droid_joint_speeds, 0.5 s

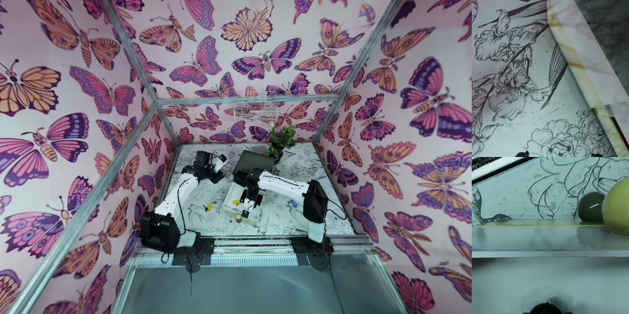R joints 56 112 94 -77 -13 -102, 164 10 106, -25 8 -97, 37 93 -2, 22. L joints -13 80 65 -43 20 28, 331 169 181, 43 -46 -78, -72 -69 0, 36. Camera -113 69 877, 63 1 -77, -1 -100 -3

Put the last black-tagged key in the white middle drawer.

[0.00, -0.01, -0.05, 0.03, 0.00, 0.00, 0.59, 0.00, 0.00, 0.00, 0.00, 0.00, 0.00, 0.61]
